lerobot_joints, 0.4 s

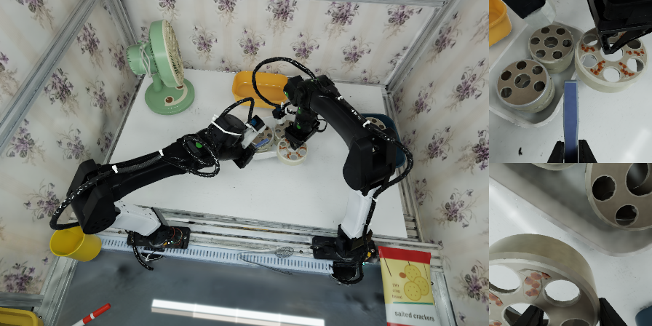R joints 26 112 101 -82 1 -23, 316 -143 140, -2 -2 -100, 76 -64 0, 42. L joints -50 76 56 -21 1 0, 254 9 185, 49 -57 -66, -75 -66 0, 10. Camera -196 8 894, 49 3 -87, 7 -100 0
{"right_j1.pos": 25.8, "right_j2.pos": 112.0, "right_j3.pos": 101.2, "right_j4.pos": -82.4, "right_j5.pos": 1.2, "right_j6.pos": -22.6, "right_grip.pos": 47, "left_j1.pos": -50.0, "left_j2.pos": 76.1, "left_j3.pos": 55.8, "left_j4.pos": -20.6, "left_j5.pos": 1.1, "left_j6.pos": -0.3, "left_grip.pos": 11}

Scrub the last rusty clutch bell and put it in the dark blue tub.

{"right_j1.pos": 24.1, "right_j2.pos": 111.5, "right_j3.pos": 103.2, "right_j4.pos": -83.8, "right_j5.pos": 1.0, "right_j6.pos": -36.4, "right_grip.pos": 0, "left_j1.pos": -52.9, "left_j2.pos": 78.4, "left_j3.pos": 57.7, "left_j4.pos": -17.8, "left_j5.pos": 1.3, "left_j6.pos": 0.0, "left_grip.pos": 0}
